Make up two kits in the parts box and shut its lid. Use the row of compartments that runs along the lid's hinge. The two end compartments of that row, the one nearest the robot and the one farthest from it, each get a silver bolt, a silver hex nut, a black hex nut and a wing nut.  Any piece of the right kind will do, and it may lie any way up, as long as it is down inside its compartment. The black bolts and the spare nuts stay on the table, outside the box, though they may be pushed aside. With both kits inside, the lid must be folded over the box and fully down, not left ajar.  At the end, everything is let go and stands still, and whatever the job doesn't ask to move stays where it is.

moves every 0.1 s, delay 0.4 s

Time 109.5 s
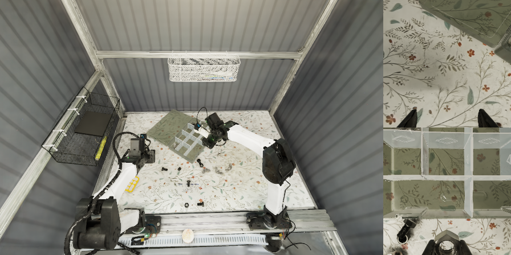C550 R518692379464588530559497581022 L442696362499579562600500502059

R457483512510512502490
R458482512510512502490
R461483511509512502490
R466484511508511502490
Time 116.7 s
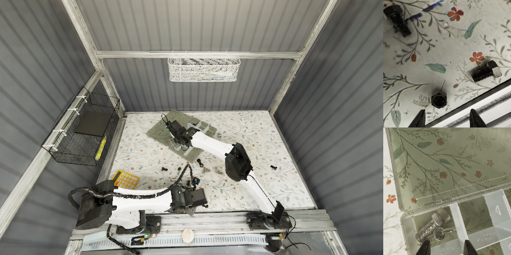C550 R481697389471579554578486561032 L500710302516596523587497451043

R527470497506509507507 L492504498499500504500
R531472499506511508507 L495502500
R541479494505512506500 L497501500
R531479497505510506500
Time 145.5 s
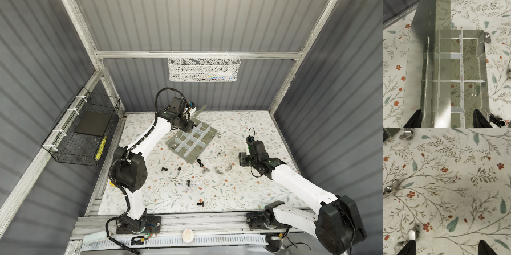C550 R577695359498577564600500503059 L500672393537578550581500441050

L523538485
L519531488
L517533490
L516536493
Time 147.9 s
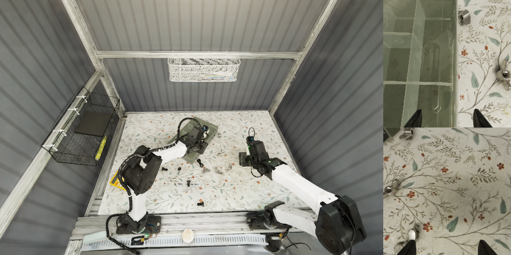C550 R577695359498577564600500503059 L519700381538576553581500442050

L500500500500500500500
hold
hold
hold
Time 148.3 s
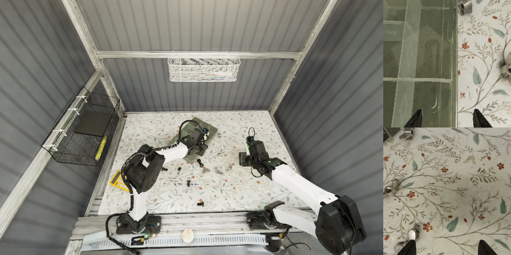C550 R577695359498577564600500503059 L519705380537578551581500441050

L500503500
L500506500
L500507500
L500507499
L499507499
L498507498
L498507498
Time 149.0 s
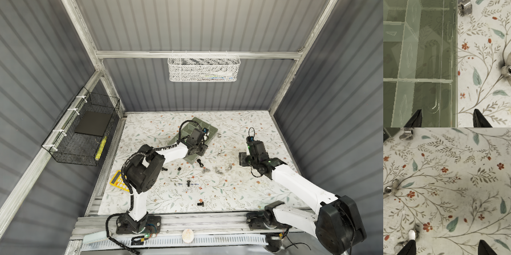C550 R577695359498577564600500503059 L519705381537577552581500441050

L498507498
L498507497
L498507497
L498507497
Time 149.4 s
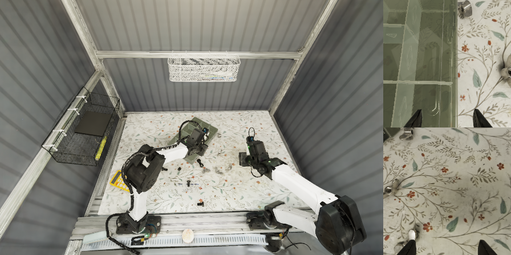C550 R577695359498577564600500503059 L519705381538576552581500441050

L498507497
L498507497
L498507497
L497507497
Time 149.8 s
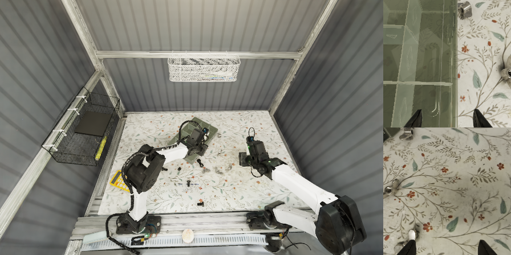C550 R577695359498577564600500503059 L520705381538576552581500441050

L498507497
L498506497
L497506497
L497506497
L497506497
L498497496
L498488494
L493470488498500502509
L489453481498500502509
L480449473499500501518
L476445472503500498513
L477444476507499495508
L477447478508499493512
L477450480509500493512
L478453481509500493507
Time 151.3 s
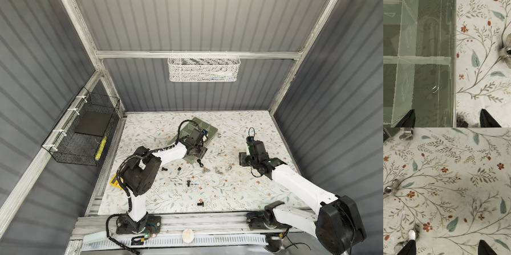C550 R577695359498577564600500503059 L513703372532583545581500441069

L487456492510500492500
L490457497511500492509
L492460497510500492509
L491461496510501493506
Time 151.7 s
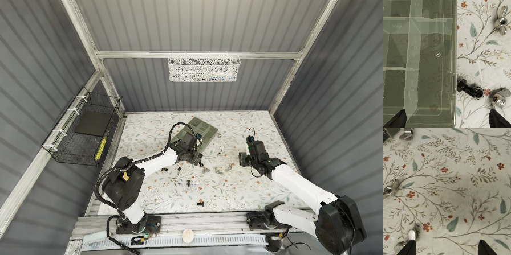C550 R577695359498577564600500503059 L504698361531584543581500441081

L493459498510501492500
L496460500511501492500
L499463502510501493500
L500465503510502493500
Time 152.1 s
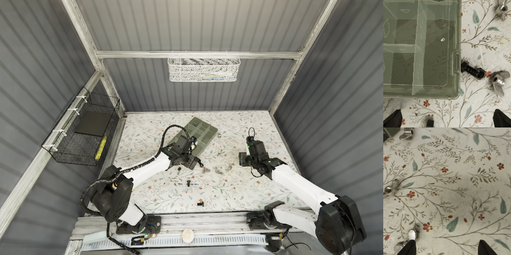C550 R577695359498577564600500503059 L498696356531584544581500442090

L500465504510502493500
L499465503510501493500
L499464503510501493500
L500464504511501493500
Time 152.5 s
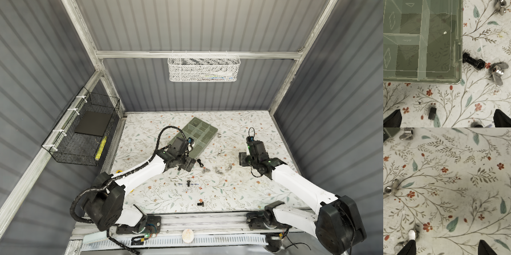C550 R577695359498577564600500503059 L496694354531584544582500442090

L502465506511501493500
L503466508510501493500
L505467509510501493500
L505467510510501493500
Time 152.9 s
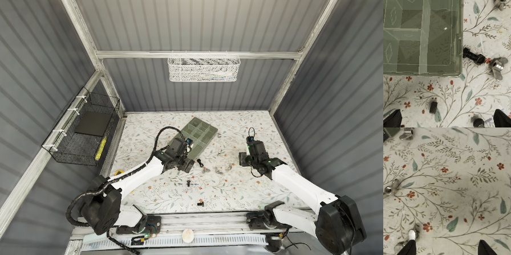C550 R577695359498577564600500503059 L494694352531584544581500442090

L506466510511501492500
L506466510511501492500
L506468510510501493500
L506475510508501494500
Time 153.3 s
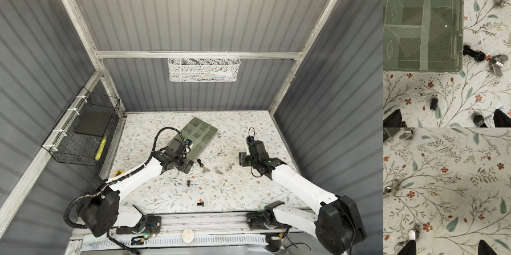C550 R577695359498577564600500503059 L493694351531584544581500442090

L506484508506501496500
L505488507504500497500
L504490505503500498500
L503493503
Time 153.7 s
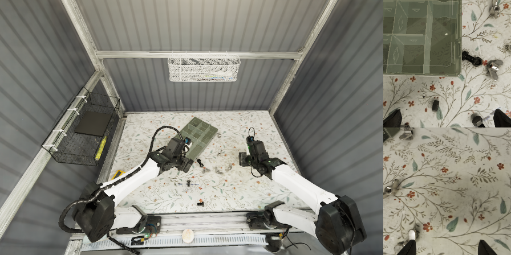C550 R577695359498577564600500503059 L494688352535580548581500441090

L502496502
L500500500
hold
hold
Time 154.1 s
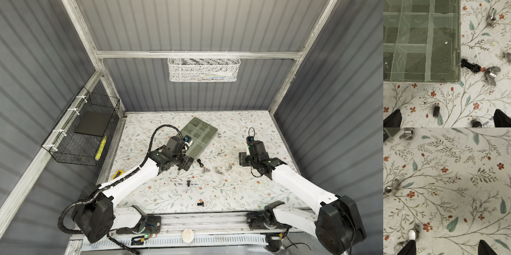C550 R577695359498577564600500503059 L495686354537578551581500441090

hold
hold
hold
hold
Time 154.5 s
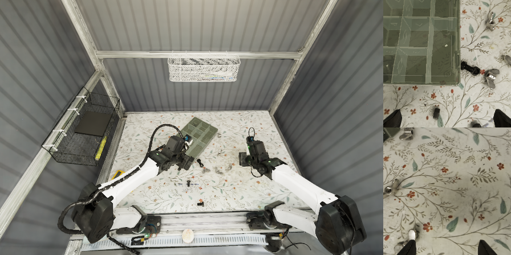C550 R577695359498577564600500503059 L495685354537578551581500441090

hold
hold
hold
hold
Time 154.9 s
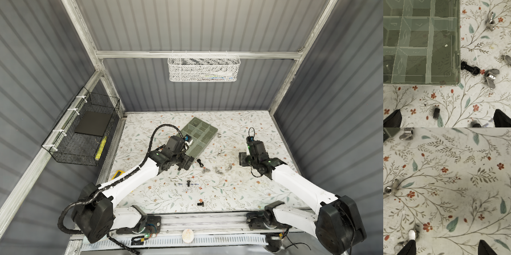C550 R577695359498577564600500503059 L495685354537578551581500441090

hold
hold
hold
hold
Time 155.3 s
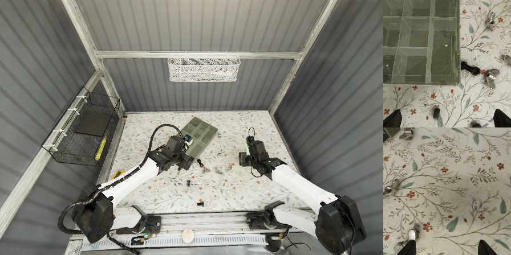C550 R577695359498577564600500503059 L495685354537578551581500441090

done
